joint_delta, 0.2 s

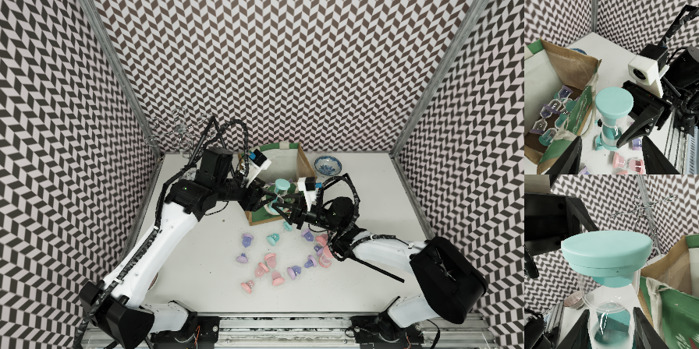R joints 35 87 39 55 -34 24, 292 22 256, 34 94 9, 89 -29 -36, 35. L joints -27 77 83 -43 33 10, 289 56 322, 34 -78 -52, -85 -50 19, 57. Camera -112 62 883, 63 1 -77, 0 -100 -1

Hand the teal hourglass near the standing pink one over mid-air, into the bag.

R500498499500504501483 L495503499512492495501
